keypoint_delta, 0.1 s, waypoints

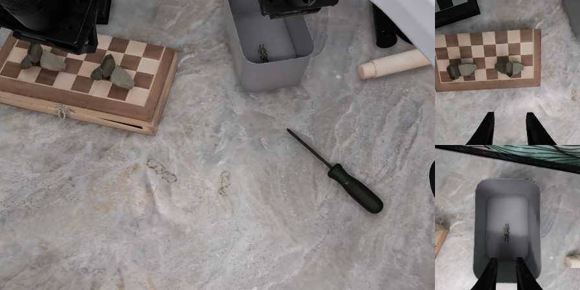R 101 474 470, -10 87 48, 98 1 20, 22. L -172 431 360, 9 96 28, 96 -1 -29, 36. Camera 630, 2 90 44, 100 -2 0

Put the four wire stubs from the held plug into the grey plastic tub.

R500499500498501499507501500 L501502500503500497494501499
